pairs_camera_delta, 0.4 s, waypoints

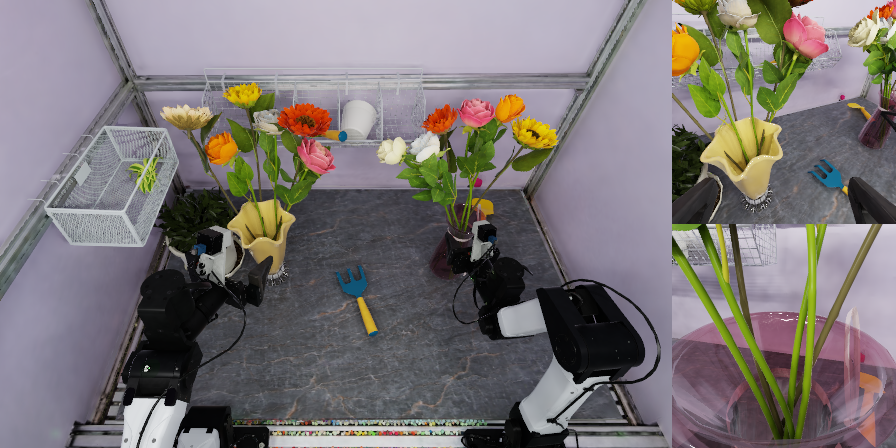R 309 25 929, -22 -75 63, 98 -17 14, 63. L -167 55 689, 40 -60 69, 91 31 -27, 89. Camera 889, 0 -64 -77

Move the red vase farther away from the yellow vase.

R: position x=+0 y=+3 z=+4 rotation rx=-1.0 ry=+0.0 rz=+0.0 grip=+26 | L: position x=+0 y=+0 z=+0 rotation rx=-0.1 ry=+0.0 rz=+0.0 grip=+1
